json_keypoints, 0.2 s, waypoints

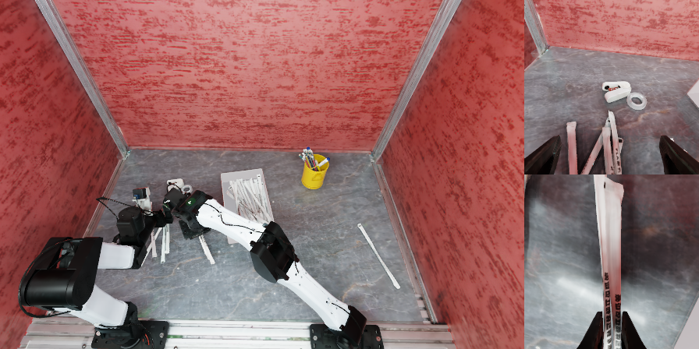R 311 159 49, 23 14 -96, 47 -88 -1, 14. L 386 311 96, 94 2 -34, 4 -100 8, 89. Camera -121 -55 894, 63 0 -78, 1 -100 1
{"right": {"points": [284.3, 142.4, 164.6, 303.3, 174.0, 49.1, 319.5, 143.7, 48.6]}, "left": {"points": [273.2, 308.7, 136.9, 388.4, 256.1, 100.3, 383.5, 365.0, 91.7]}}

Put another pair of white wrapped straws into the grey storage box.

{"right": {"points": [282.4, 139.2, 179.5, 302.4, 169.0, 63.8, 317.9, 140.1, 63.7]}, "left": {"points": [273.2, 308.6, 137.0, 388.5, 255.9, 100.4, 383.6, 365.1, 91.9]}}
